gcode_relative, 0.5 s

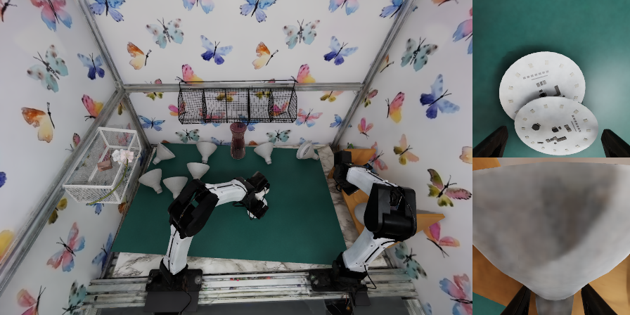R 369 -457 104, 23 -60 -76, -93 -36 0, 52. L 289 -12 34, 13 -29 -95, -71 -69 11, 92. Camera -149 81 885, 66 0 -75, 0 -100 1

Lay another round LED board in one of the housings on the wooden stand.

T1 G91 G1 X-0.3 Y0.3 Z0.6 A0.0 B0.0 C0.0 S52.5
T2 G91 G1 X-2.2 Y-0.5 Z-1.3 A0.0 B0.0 C0.0 S92.0
